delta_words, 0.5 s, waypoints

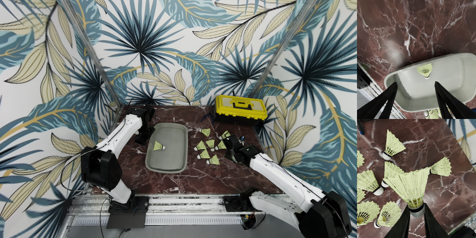R 341 696 278, 31 87 38, 86 -8 -50, 26. L -181 647 350, -9 100 5, 35 -1 94, 73. Camera 798, 1 78 62, 100 -2 0

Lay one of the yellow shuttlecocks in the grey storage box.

R left 68 up 7 away 35 tipnear 2 ccw 19 tipleft 1 close 14 L left 83 up 7 near 37 tipaway 1 cw 19 tipleft 3 open 1
